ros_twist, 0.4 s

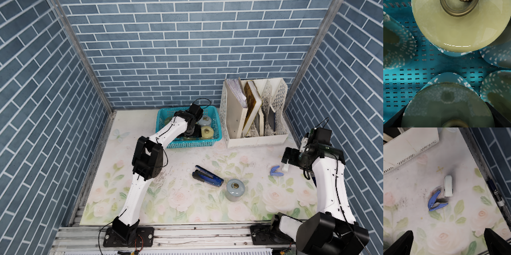R 244 -414 173, 37 -17 -91, -42 -91 0, 90. L 484 54 71, 38 1 -92, 1 -100 -1, 81. Camera -125 29 883, 63 1 -78, -1 -100 -2

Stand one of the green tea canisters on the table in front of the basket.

right_twist: {linear: {x: 0.000, y: 0.000, z: 0.000}, angular: {x: 0.00, y: 0.00, z: 0.00}}
right_gripper: {position: 0.090}
left_twist: {linear: {x: -0.005, y: 0.000, z: 0.139}, angular: {x: 0.01, y: -0.13, z: -0.02}}
left_gripper: {position: 0.066}
